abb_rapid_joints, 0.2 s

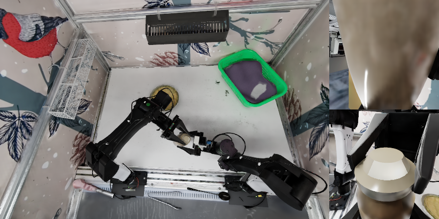R joints 49 84 16 77 -31 1, 166 19 214, 16 98 15, 98 -17 7, 58. L joints -35 95 86 -77 73 -99, 159 1 279, -52 -80 -29, 85 -52 -8, 41. Camera 5 10 925, 40 12 -91, 5 -99 -11
T_ROB_R: MoveAbsJ [49.1,83.6,16.2,77.3,-31.3,0.5], vmax, fine, tool0;
T_ROB_R: g_MoveTo 57.8;
T_ROB_L: MoveAbsJ [-34.6,94.6,85.7,-76.6,73.0,-98.8], vmax, fine, tool0;
T_ROB_L: g_MoveTo 41.3;

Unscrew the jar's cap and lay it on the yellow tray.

T_ROB_R: MoveAbsJ [59.0,79.9,13.8,74.8,-5.9,1.6], vmax, fine, tool0;
T_ROB_R: g_MoveTo 41.9;
T_ROB_L: MoveAbsJ [-34.6,93.8,84.6,-72.1,73.3,-101.8], vmax, fine, tool0;
T_ROB_L: g_MoveTo 28.7;
